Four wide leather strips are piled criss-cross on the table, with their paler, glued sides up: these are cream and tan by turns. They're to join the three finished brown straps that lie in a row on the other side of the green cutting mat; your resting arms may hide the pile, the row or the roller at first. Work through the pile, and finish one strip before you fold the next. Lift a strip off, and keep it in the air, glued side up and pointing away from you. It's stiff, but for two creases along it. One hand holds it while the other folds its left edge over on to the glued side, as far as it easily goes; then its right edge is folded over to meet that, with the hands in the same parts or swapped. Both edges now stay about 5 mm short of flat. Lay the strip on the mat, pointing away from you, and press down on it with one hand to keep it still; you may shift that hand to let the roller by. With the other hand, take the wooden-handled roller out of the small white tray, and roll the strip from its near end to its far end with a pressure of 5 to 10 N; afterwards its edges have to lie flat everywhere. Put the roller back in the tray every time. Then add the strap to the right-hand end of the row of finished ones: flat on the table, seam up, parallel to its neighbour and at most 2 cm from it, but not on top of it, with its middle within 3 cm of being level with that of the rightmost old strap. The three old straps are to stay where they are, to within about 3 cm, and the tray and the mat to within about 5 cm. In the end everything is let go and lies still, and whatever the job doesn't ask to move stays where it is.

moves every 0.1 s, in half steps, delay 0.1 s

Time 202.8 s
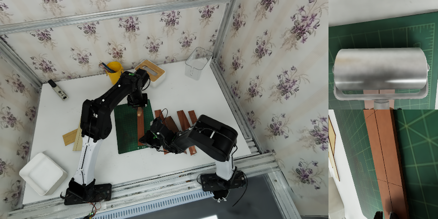C560 R472715327422560517559580488006 L469709372501600501599499511022

R524520495493504486500
R524520495493504486500
R524518495493504486500
R524518495492504488500
R524518495492504488500
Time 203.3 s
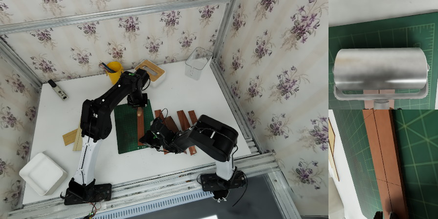C560 R473715327422560517559580488006 L469709372501600501599499511022

R522518495494504488500
R522518495494504488500
R520516494494504488500
R517516496494504490500
R517516496496504491500
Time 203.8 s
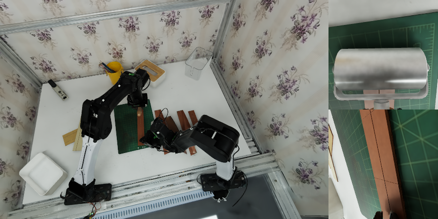C560 R473715327423562517560579487006 L469709372501600501599499511022

R515514495495502493500
R515514495495502493500
R515514495495502493500 L500482500506500501490
R515514495495502493500 L500466502512498503490
R515514495495502493500 L499434506523496505490
R515514495495502493500 L498400508533494507490
R513514495495502493500 L481364512547492509490
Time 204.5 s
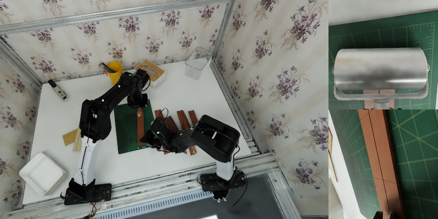C560 R474715327423562517560579487006 L469708371499600503599500511022

R513514495495502493500 L465330521559488509490
R513514497495502493500 L412336527564484508490
R513514497495502493500 L372356533562478508490
R511502496498500483500 L337388531556476508490
R509488498497498475500 L318410533553474512490
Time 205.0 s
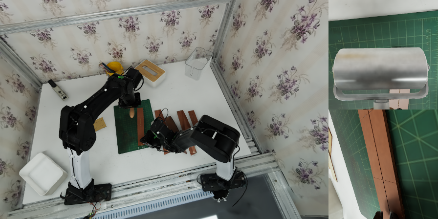C560 R474715327424563517561578486006 L453693365494598520598502519022

R504468499500494463500 L322418528551478511490
R496450499503490458500 L334412520553482512490
R487430503508484457500 L342408508551482511490
R477412503511480461500 L347408498548482513490
R473410510512478464500 L346416482544480514490
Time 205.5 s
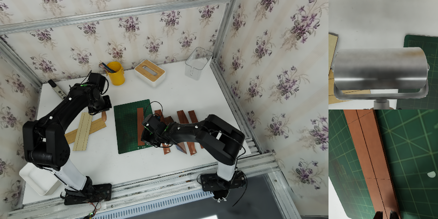C560 R475710328446584512582555486006 L419690359486595528593502537022

R478422518510480463500 L349424470538478515490
R485450529509480459514 L353430459536478514490
R492478537508480457514 L359432454534478514490
R498496547508478457522 L369436446535476518490
R496500556509478459515 L376436439534474520490
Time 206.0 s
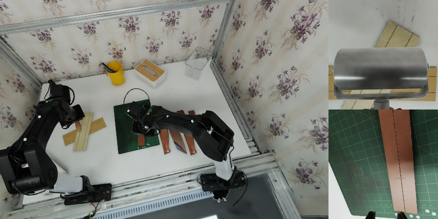C560 R473703334471595509596529497026 L390689342478593529583502555022

R493496568511480461523 L391440428536472524490
R493494576511480461516 L398442424535468528490
R493492568509482467517 L404442417536466533490
R496492556509482471509 L404444417533464534490
R499490533508488483505 L408444418533468534490
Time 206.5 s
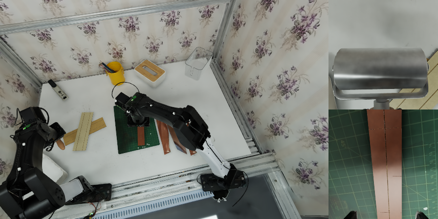C560 R473705346497600509600503507057 L374690317466590528567502575022

R494486519508490494500 L413446423531472536490
R489482512508494502500 L429448433527482533490
R476480515508496508500 L441448442524492532490
R469480518510496512500 L451448452520500531490
R465482519511498515500 L457450455518506531490
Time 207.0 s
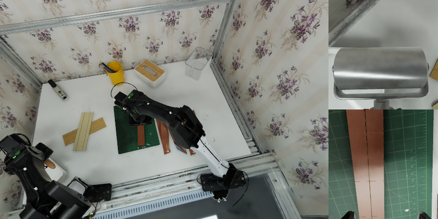C560 R476705347505600508599494511057 L366692296457587526551499586022

R469488518510498512500 L460452467514510530490
R475490513508498510500 L463452471512512529490
R480492508505498507500 L469452493510512529490
R489498504 L472450508510512527490
R496502501 L472448516508510526490
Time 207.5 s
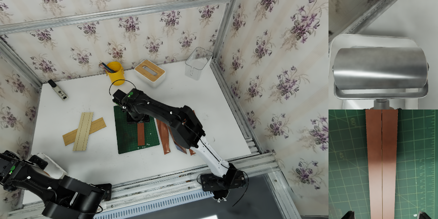C560 R472703349499599512599499511057 L365693287456585528551498586022

R500504498 L469446518508508526490
R500504498 L468448515508506526490
L466446513508504526490
L466450513509502525490
L469456511507502522490
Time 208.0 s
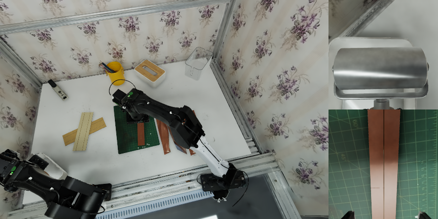C560 R472704349499599512599499511057 L364691288454583531554499584022

L473464510506500518490
L480472508504500511490
L487482503503500507490
L494492501
hold
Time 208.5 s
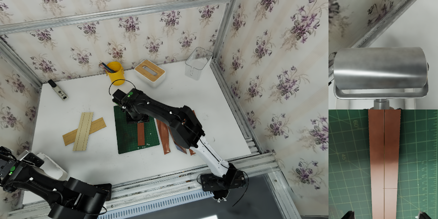C560 R472703349499599512599499511057 L361686290448578534555501584022

L502506498
L502506498
L502506498
L504506499
L502506498
L502506498
L502506498
L502504498
L502504498
L502504498
L502504498
L502504498
L502520498
L504538499
L504560501
L502572500
L498572502
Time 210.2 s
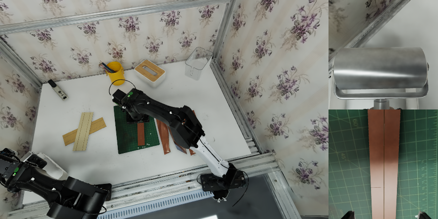C560 R472703349499599512599499511057 L362694289450580533555500584022

L491566504503498507490
L487554505502498509490
L484544507504498511490
L481524504504498511490
L483520502504498511490
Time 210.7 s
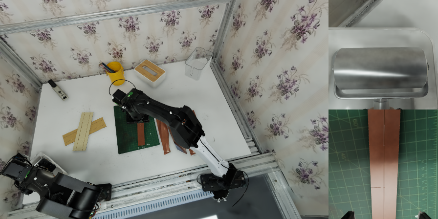C560 R472703349499599512599499511057 L363707289451581533555499584022

L485518503502498509490
L489522504503498507490
L496518501
L496516501
L496514501
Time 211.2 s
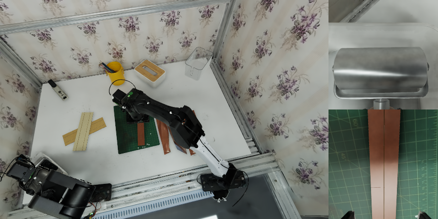C560 R472703349499599512599499511057 L362711289450580533555500584022

L496518501
L498520500
L498518500
L498512500
L498506500
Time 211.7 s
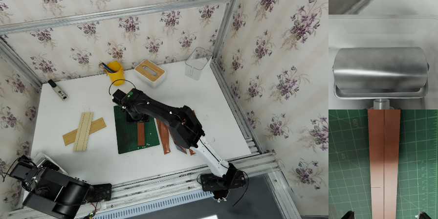C560 R472703349499599512599499511057 L362714289449580533555500584022

hold
hold
L502504498
L502506498
L502504498
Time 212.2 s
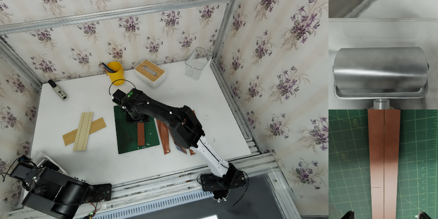C560 R472703349499599512599499511057 L361714289448579534555500584022

hold
hold
hold
hold
hold
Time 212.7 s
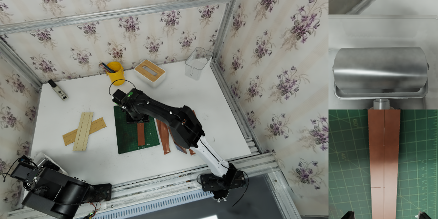C560 R472703349499599512599499511057 L361714289448579534554500584022

R500514498 L500502498498500500524
R500528500 L500502498498500500524
R502548498 L500502498498500500521
R502562498 L509510496497500495500
R500558500 L513512495495500493500
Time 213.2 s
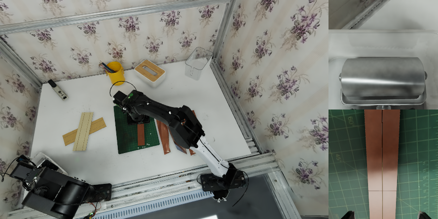C560 R473709349500599511599498511057 L360713290445576534554501584045

R495546503 L513512495495500493500
R495534503 L514496493497500493500
R497526503 L514480493497500493500
R500524502 L513446495
R500524500 L511420496
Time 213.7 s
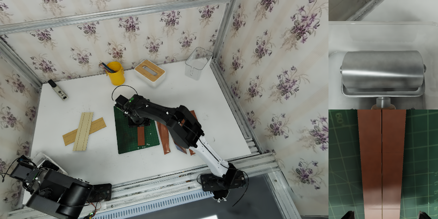C560 R472714349499599512599499511057 L361710289446577533554501584045

R503520497 L517398496497502493500
R505518497 L528394492496502489500
R505514497 L548422513486514480500
R505512497 L564454535479524475500
R505512495 L573492557470534469500
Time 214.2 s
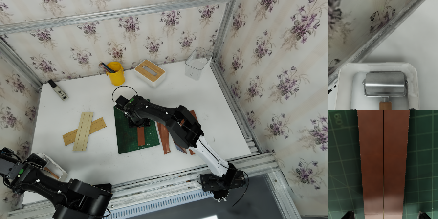C560 R472715349499599512599499511057 L362686293445575536559504581045

R505512495 L570512561466534470500
R505508497 L563518559465532474500
R502504498 L555510557466530478500
L547508556469530483500
L542506559471530485500
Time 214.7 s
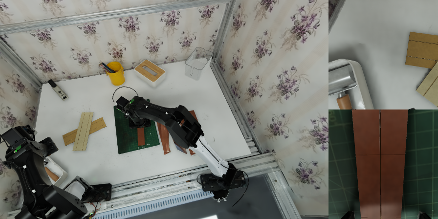C560 R473716349500599512599499511057 L374688310469589532580507559045

L544518559471532485510
L546524560469532485510
L545530557469534485514
L543534557469534485510
L541538554469536485515
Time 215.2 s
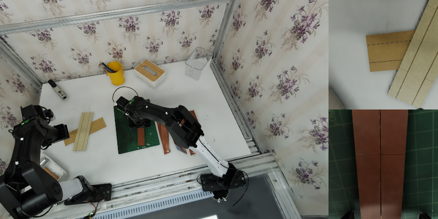C560 R473716349500599512599499511057 L383693325484596521593507537063

L543542555469538485510
L545542555469540485514
L545542553471542483510
L540534542472536486510
L537528529476530487506
